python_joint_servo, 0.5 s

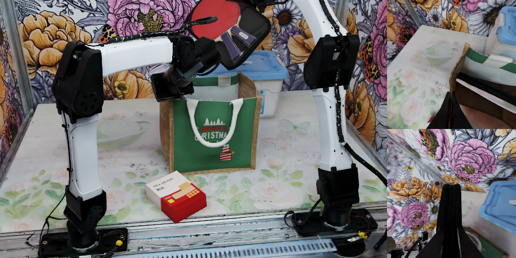R joints 8 117 147 -54 -44 28, 477 -115 445, 55 79 -28, 46 -57 -68, 15. L joints -54 95 90 -69 -46 -65, 297 95 235, 70 25 -66, 31 -95 -3, 6. Camera -721 130 717, 86 -10 -50, -11 -99 0
right.servo_j([0.131, 2.050, 2.563, -0.936, -0.776, 0.485])
right.gripper.move(0.015)
left.servo_j([-0.946, 1.653, 1.571, -1.199, -0.801, -1.140])
left.gripper.move(0.006)

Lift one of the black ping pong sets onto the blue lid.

right.servo_j([0.057, 2.136, 2.612, -0.680, -0.767, 0.749])
right.gripper.move(0.000)
left.servo_j([-0.946, 1.652, 1.571, -1.200, -0.800, -1.139])
left.gripper.move(0.000)
